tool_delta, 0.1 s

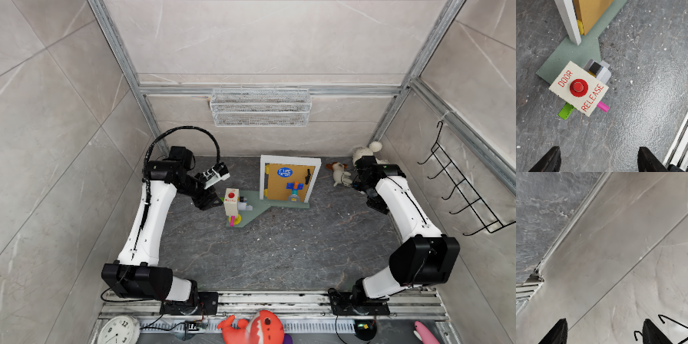R 492 658 405, 74 67 6, 48 -59 65, 60. L -145 611 401, 49 84 25, 50 -4 -86, 59. Camera 901, 0 77 64, 100 0 0

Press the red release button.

R500500500500500500501 L508495495503504503501
